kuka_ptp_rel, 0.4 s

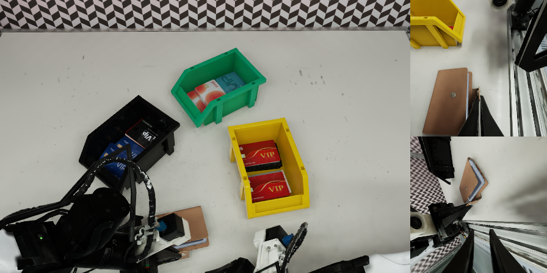R joints 95 67 25 -7 28 116, 53 -16 71, 42 62 -67, -34 -58 -74, 23. L joints -57 59 11 7 17 15, 107 54 41, 14 -76 -64, -98 -19 0, 2. Camera -122 -3 715, 58 0 -81, 0 -100 0

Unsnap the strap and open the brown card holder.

R: PTP_REL {A1 -0.02, A2 0.36, A3 0.26, A4 -0.17, A5 0.07, A6 -0.06}
R: GRIP(22.3)
L: PTP_REL {A1 -2.30, A2 -2.71, A3 -0.91, A4 -1.95, A5 0.81, A6 0.81}
L: GRIP(0.0)
